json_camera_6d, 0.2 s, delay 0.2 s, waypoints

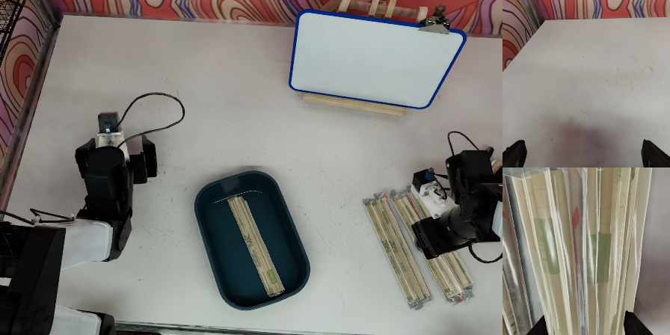R 348 138 845, -1 37 93, 95 -30 13, 59. L -257 -47 859, -19 -63 75, 98 -8 18, 91. Camera 838, 1 -42 -91
{"right": {"position": [0.348, 0.138, 0.845], "rotation": [-0.324, -0.882, 0.343, 0.946, -0.297, 0.129], "gripper": 0.059}, "left": {"position": [-0.257, -0.047, 0.859], "rotation": [0.049, -0.770, -0.636, 0.981, -0.083, 0.176], "gripper": 0.091}}

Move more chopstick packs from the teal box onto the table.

{"right": {"position": [0.342, 0.122, 0.812], "rotation": [-0.335, -0.886, 0.321, 0.942, -0.302, 0.149], "gripper": 0.060}, "left": {"position": [-0.257, -0.047, 0.859], "rotation": [0.049, -0.770, -0.636, 0.981, -0.084, 0.176], "gripper": 0.091}}
